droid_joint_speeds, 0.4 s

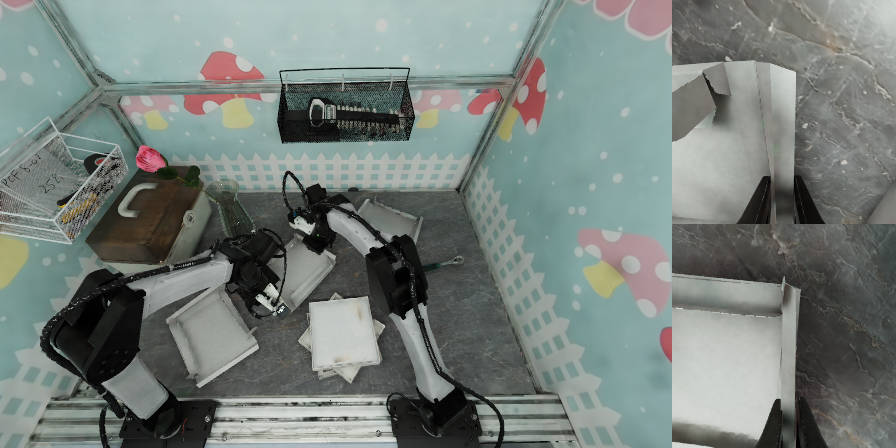R joints 31 137 119 -56 -9 -26, 445 -14 56, 16 26 -95, 83 -55 -1, 9. L joints -33 102 65 -44 2 103, 289 116 40, 11 -12 -99, -71 69 -16, 13. Camera -53 -79 796, 62 0 -78, 0 -100 0

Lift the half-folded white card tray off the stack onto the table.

[0.00, 0.00, 0.01, -0.01, 0.00, 0.00, 0.95, 0.00, -0.01, -0.01, 0.00, 0.00, 0.00, 0.90]
